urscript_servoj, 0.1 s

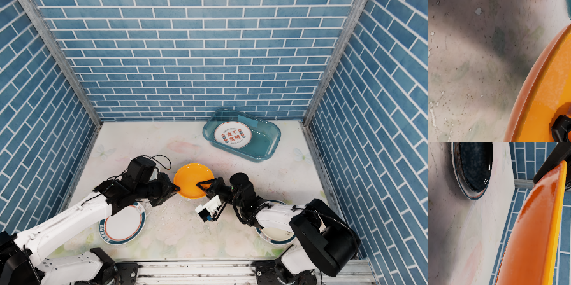R joints 38 82 26 39 -24 -97, 266 -15 153, 45 85 -28, 14 24 96, 15. L joints -35 68 47 -25 17 -73, 245 72 170, 36 -61 -70, 35 -61 71, 4. Camera -130 -62 893, 63 0 -77, -1 -100 0
servoj([0.6595, 1.4385, 0.4544, 0.6879, -0.4144, -1.6853]) # right
rq_move(213) # right
servoj([-0.6060, 1.1953, 0.8216, -0.4401, 0.3021, -1.2663]) # left
rq_move(245) # left

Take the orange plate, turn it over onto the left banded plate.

servoj([0.6696, 1.4430, 0.4503, 0.7019, -0.3882, -1.6763]) # right
rq_move(255) # right
servoj([-0.6052, 1.1976, 0.8213, -0.4428, 0.3029, -1.2649]) # left
rq_move(255) # left
